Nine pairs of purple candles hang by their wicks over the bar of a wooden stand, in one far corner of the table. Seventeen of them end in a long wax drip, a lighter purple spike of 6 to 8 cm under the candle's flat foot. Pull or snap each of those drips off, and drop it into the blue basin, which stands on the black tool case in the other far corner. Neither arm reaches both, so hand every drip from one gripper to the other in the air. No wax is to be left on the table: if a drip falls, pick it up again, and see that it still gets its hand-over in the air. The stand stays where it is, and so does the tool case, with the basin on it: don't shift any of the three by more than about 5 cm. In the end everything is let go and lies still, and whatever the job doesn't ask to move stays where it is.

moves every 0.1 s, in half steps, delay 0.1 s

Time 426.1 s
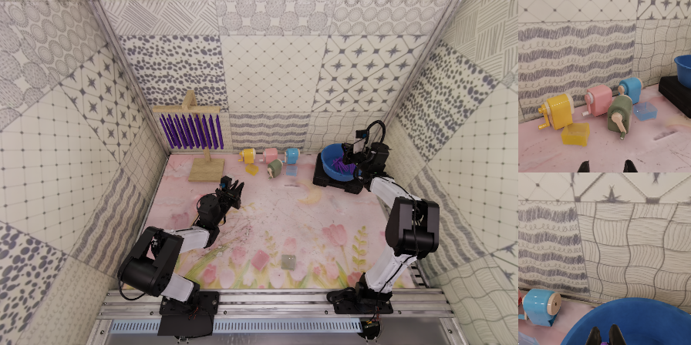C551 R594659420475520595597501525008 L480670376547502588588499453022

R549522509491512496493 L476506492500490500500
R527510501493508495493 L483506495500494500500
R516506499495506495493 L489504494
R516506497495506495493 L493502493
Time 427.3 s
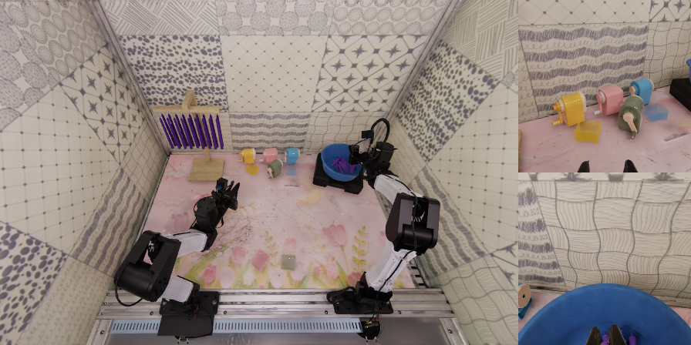C551 R603663422482526595598500518008 L476670375542501591591499458022

R498494498
R498496498
R498496500
R498496500
R498496500
R500496500
R500496500
R500496500
R500496500
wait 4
R499516504494500499493
R498538509485500499493
R497568515471500495493
R495604517456500494493
R497628517450502493493
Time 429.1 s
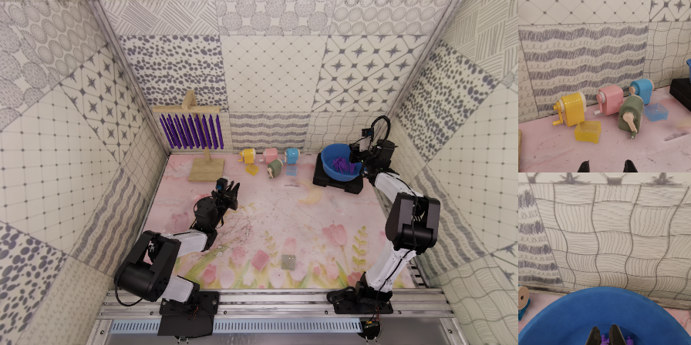C551 R603663424483529594598499518008 L476670375542501591591499458022

R492640510448500494493
R488618500460498495493
R489588496473498497493
R491562494482498499515
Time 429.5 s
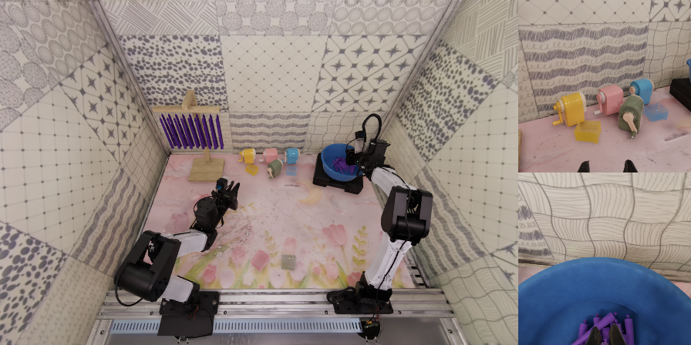C551 R604676427485545588599499517008 L476670375542501591591499458022

R491548496487498498515
R489544496488498500512
R489540496490498500500
R488518492490498500500
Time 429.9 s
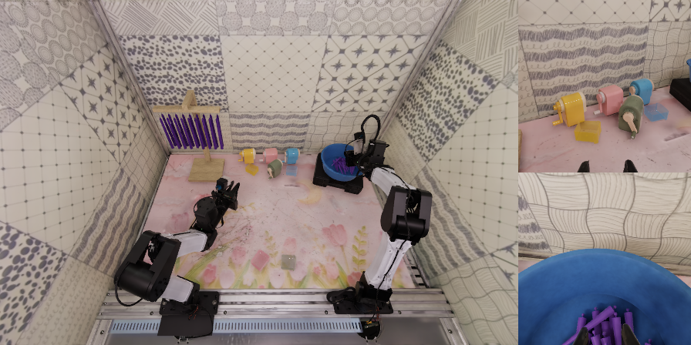C551 R604677426486547587599499516022 L476670375542501591591499458022

R490498490490498500500
R493472465494498501500
R497444443502498502500
R505436399519498504500
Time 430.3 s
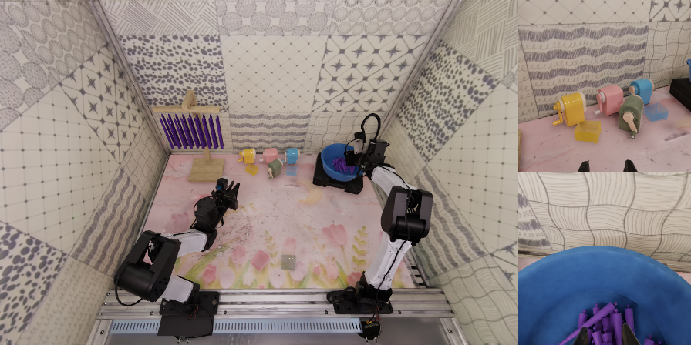C551 R604676425486549586599500516022 L476670375542501591591499458022

R511440367532496506500
R517462366536496507500
R515470387538494509500
R502476424532492508500
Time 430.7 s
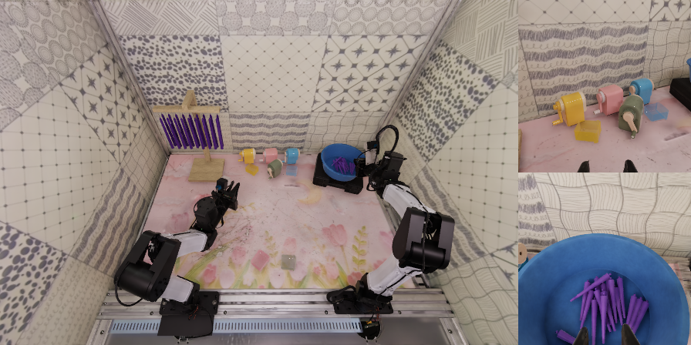C551 R608668404487538592599499514022 L476671375542501591591499458022

R491482445523490506500
R486484470517492505500
R484492483511492504500
R488500490505494505500
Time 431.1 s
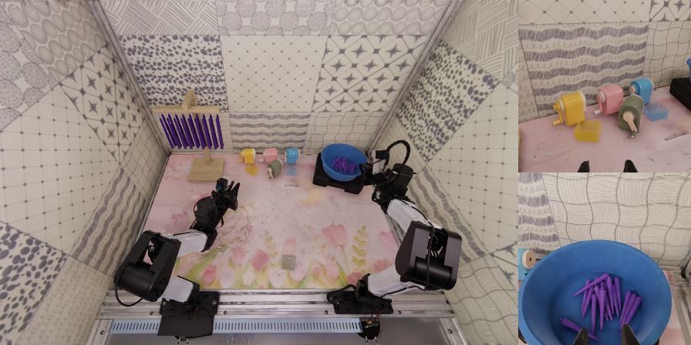C551 R609665396486527595599498515022 L476671375542501591591499458022

R490508492501494504500
R490512492499496504500
R490514492497496505500
R491512494
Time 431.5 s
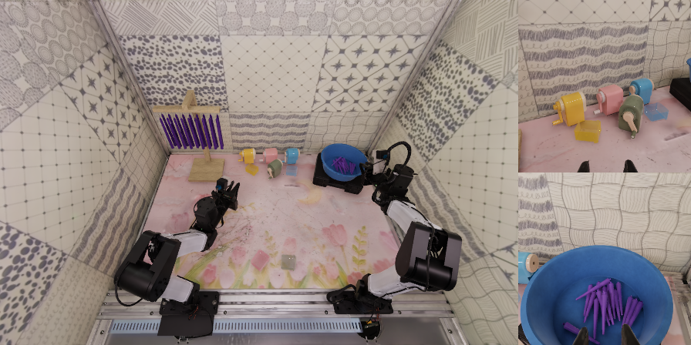C551 R608664396484525596599498517022 L476671375542501591591499458022

R493506495
R495502497
hold
hold
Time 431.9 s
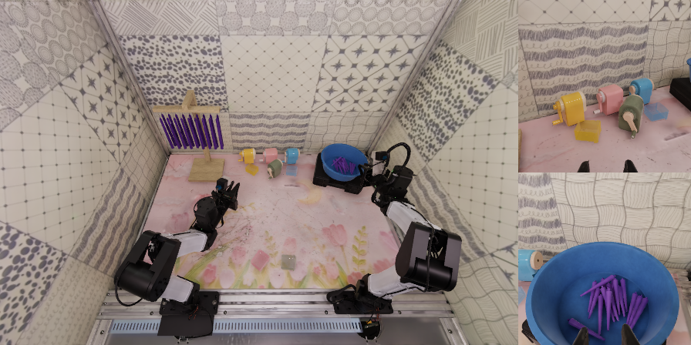C551 R608665395483525595598500518022 L476671375542501591591499458022

hold
hold
hold
hold
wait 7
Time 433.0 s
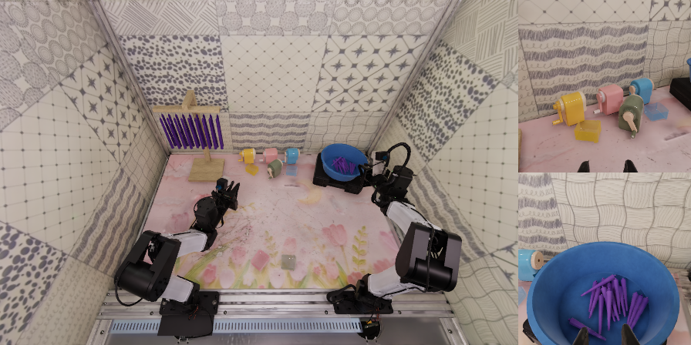C551 R608665395483525595598500518022 L476671375542501591591499458022

hold
hold
hold
hold
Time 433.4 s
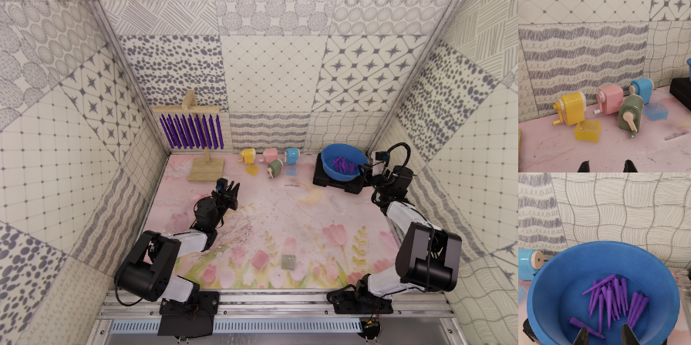C551 R608665395483525595598500518022 L476671375542501591591499458022

hold
hold
hold
hold
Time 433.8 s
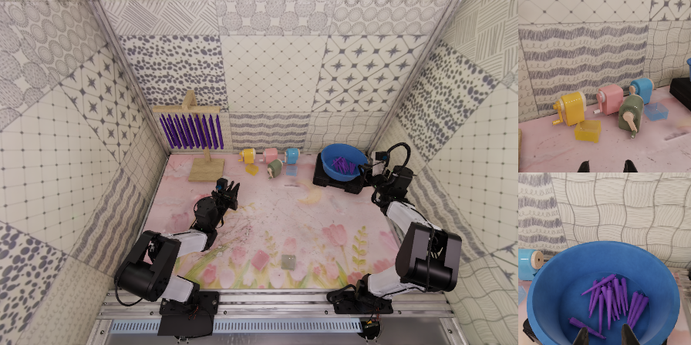C551 R608665395483525595598500518022 L476671375542501591591499458022

hold
hold
hold
hold
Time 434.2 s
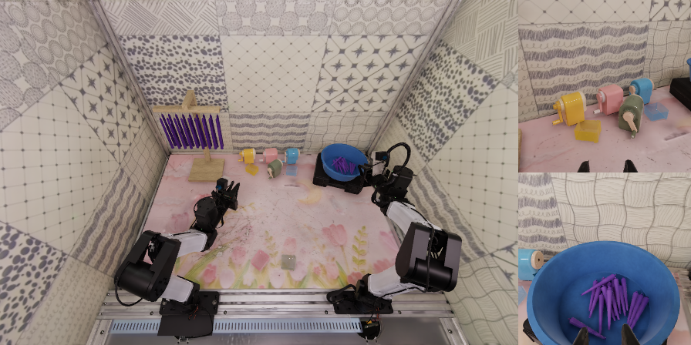C551 R608665395483525595598500518022 L476671375542501591591499458022

done
